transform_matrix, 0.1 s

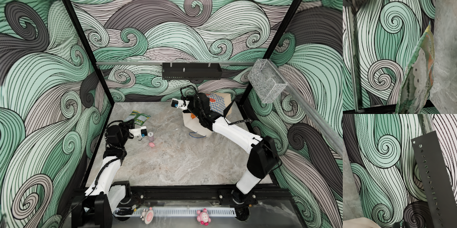R 449 -10 333, 87 45 -22, 36 -25 90, 4. L 346 283 243, 96 -19 -19, -19 0 -98, 11. Camera -153 60 887, 65 0 -76, 0 -100 0
right matrix: -0.353 0.355 0.866 0.449 0.856 -0.250 0.452 -0.010 0.377 0.901 -0.216 0.333; gripper: 0.004
left matrix: -0.190 -0.192 0.963 0.346 -0.981 -0.003 -0.194 0.283 0.040 -0.981 -0.188 0.243; gripper: 0.011

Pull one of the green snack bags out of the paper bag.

right matrix: -0.357 0.316 0.879 0.432 0.871 -0.228 0.435 -0.007 0.338 0.921 -0.193 0.339; gripper: 0.000
left matrix: -0.149 -0.119 0.982 0.367 -0.989 0.014 -0.148 0.305 0.004 -0.993 -0.120 0.251; gripper: 0.008
